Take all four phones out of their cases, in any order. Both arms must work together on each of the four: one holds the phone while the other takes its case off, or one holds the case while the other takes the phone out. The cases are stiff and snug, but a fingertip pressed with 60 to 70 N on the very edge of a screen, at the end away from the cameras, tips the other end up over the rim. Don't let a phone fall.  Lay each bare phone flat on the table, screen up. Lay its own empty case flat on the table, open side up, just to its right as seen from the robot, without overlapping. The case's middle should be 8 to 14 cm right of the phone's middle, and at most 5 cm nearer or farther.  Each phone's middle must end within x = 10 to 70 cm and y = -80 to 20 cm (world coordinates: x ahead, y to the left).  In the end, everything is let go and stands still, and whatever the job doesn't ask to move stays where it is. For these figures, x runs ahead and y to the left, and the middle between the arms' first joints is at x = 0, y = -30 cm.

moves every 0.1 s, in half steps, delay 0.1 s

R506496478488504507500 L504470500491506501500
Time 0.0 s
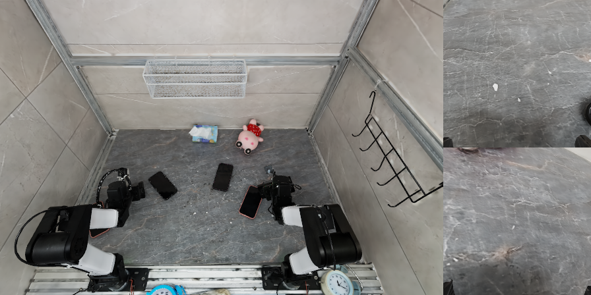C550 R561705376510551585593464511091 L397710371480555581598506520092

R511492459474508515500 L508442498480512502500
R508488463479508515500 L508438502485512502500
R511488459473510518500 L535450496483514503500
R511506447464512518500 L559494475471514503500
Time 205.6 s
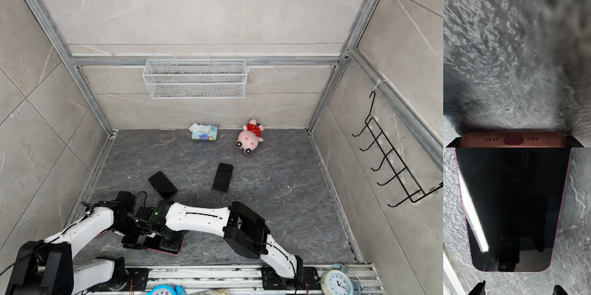C550 R460708310501600501519499598046 L430716314539592492518501598074

hold
hold
R496500498
R496500498
R492506491497500502540
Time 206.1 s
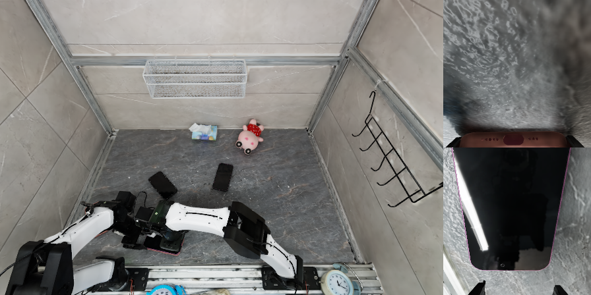C550 R460708310501600501519499598046 L430716314539592492518501598074

R491514484495500503540
R491524484495500503523
R493530488
R498536489
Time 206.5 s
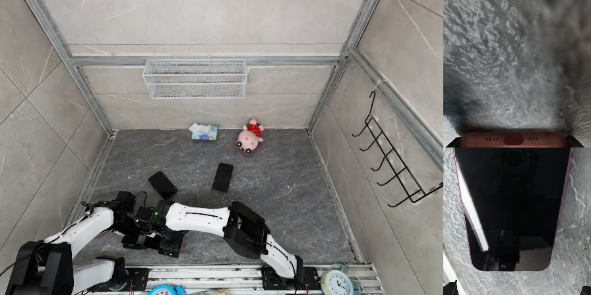C550 R460708310500600501519499598086 L430716314539592492518501598074

R500534488
R501534490
R499536491
R501540490
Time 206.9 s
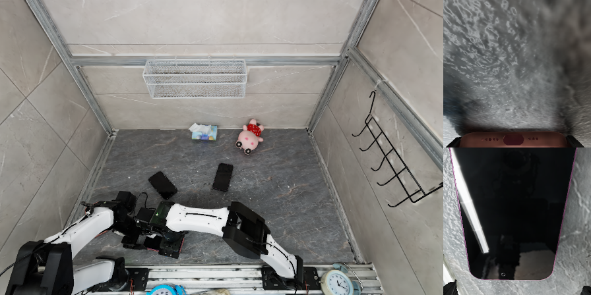C550 R460710310499600501519499598086 L430716314539592492518501598074

R503544489
R503540489
R503536489495502496500
R503532489495502496500
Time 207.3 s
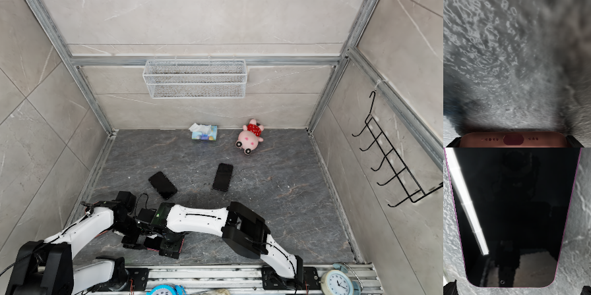C550 R459711310499600501519499598086 L430716314539592492518501598074

R505532488495502496500
R506532487495500496500
R507532489494500494500
R506526490495500496500
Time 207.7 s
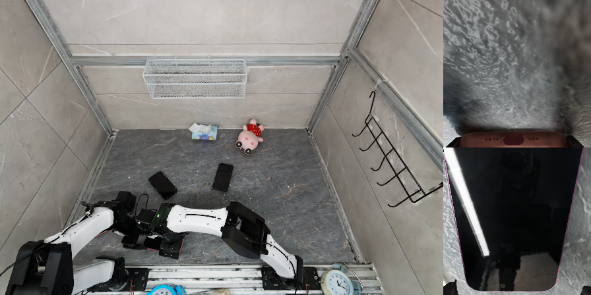C550 R459712309499600501520500598086 L430716314539592492518501598074

R500520493
R501516495
R502510496
R502506496
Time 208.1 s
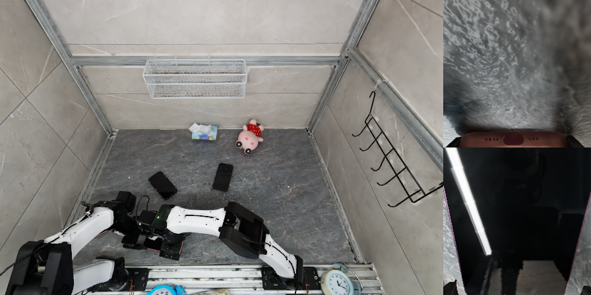C550 R460715309499600499520501598086 L430716314539592492518501598074

hold
hold
hold
hold
R501500502502500499469
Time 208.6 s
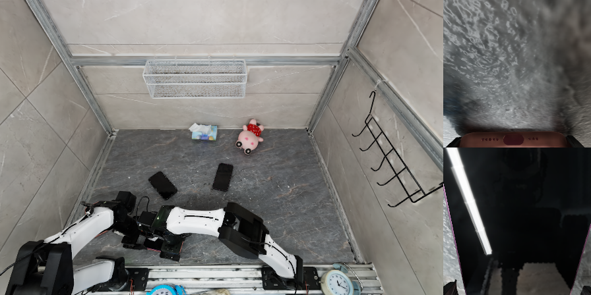C550 R460715308500600499520501598086 L430716314539592492518501598074

R500500500502500499469
R501500502502500499483
R501500502502500499485
R501500502502500499485
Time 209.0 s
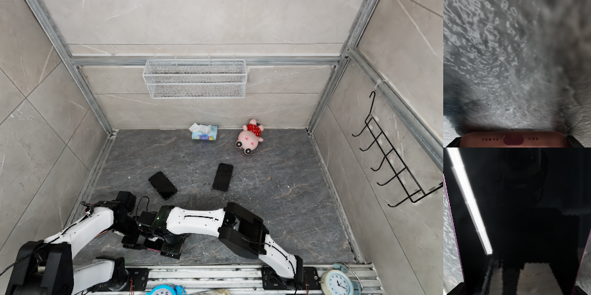C550 R460715308500600499520501598070 L430716314539592492518501598074

R501500502502500499485
R501492502
R501486502
R498474501
R497464502
R497464502
R495470503
R493476504
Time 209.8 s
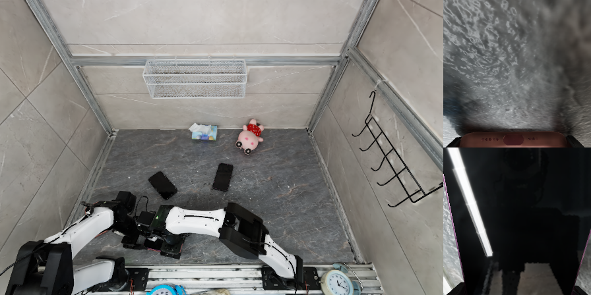C550 R460714308502600499520501598070 L430716314539592492518501598074

R490476503
R490476503
R490476503
R489478504
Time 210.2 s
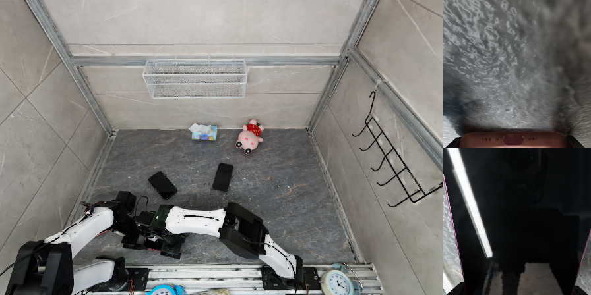C550 R461713308502600499520501598070 L430716314539592492518501598074

R490484503
R493488504
R497490502
R497490502
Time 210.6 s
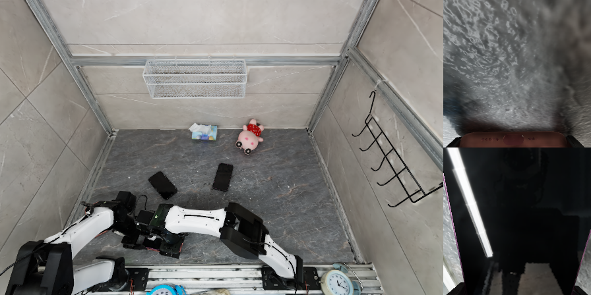C550 R460712308501600499520501598070 L430716314539592492518501598074

R497492502
R497492502
R497492502
R498492501
R498492501
R498492501
R500494500
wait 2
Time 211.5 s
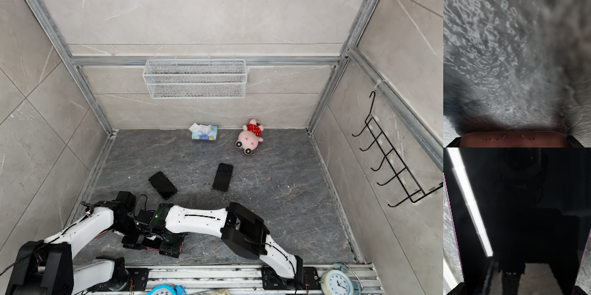C550 R460711308500600499520501598070 L430716314539592492518501598074

hold
hold
R517496497 L498500501500500500519
R535490493 L498500501500500500519
R565486492499502498490 L494478501500500500517
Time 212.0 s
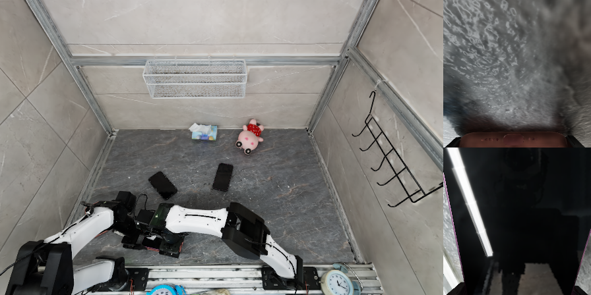C550 R461710307500600499520501598070 L429717314537593493518501598091

R581488492498506497490 L493452500
R567496496 L493444500
R567504507499514498490 L495442503502506496500
R572512516499520498490 L496448498502512496500
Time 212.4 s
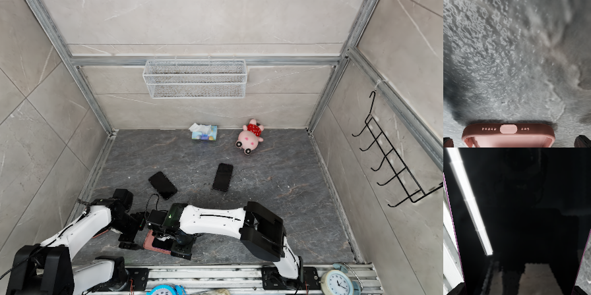C550 R472705306501600499521501598070 L428713316536593494517500598091

R583514519499524498490 L495452496501514497500
R583512523499528498490 L492458502506520499500
R581512527500532500490 L491464505510526501500
R573516527500532500490 L491470505510528501500
